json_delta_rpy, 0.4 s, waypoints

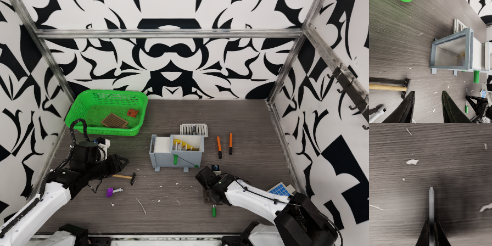R 182 -189 15, 25 -3 -97, -4 -100 2, 5. L 273 176 136, 55 -48 -69, 7 -79 61, 34. Camera -108 -57 884, 62 -1 -79, -1 -100 1

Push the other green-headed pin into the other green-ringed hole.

{"right": {"position": {"x": 82.4, "y": -40.0, "z": 24.1}, "rotation": {"roll": 1.2, "pitch": 1.5, "yaw": -18.1}, "grip": 0.00}, "left": {"position": {"x": -0.1, "y": 0.0, "z": -0.1}, "rotation": {"roll": 0.1, "pitch": 0.0, "yaw": 0.1}}}
